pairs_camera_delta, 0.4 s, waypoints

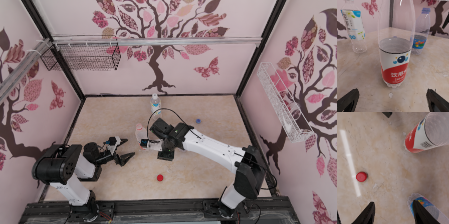R -26 186 786, -26 45 85, 10 -87 49, 57. L -210 187 875, 84 -30 45, 54 61 -59, 93. Camera 881, -1 -64 -77

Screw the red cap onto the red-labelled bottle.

R: position x=-11 y=+67 z=+8 rotation rx=-1.9 ry=-15.0 rz=-39.2 grip=+1 | L: position x=+3 y=-11 z=-9 rotation rx=+3.4 ry=+0.2 rz=-0.2 grip=+1
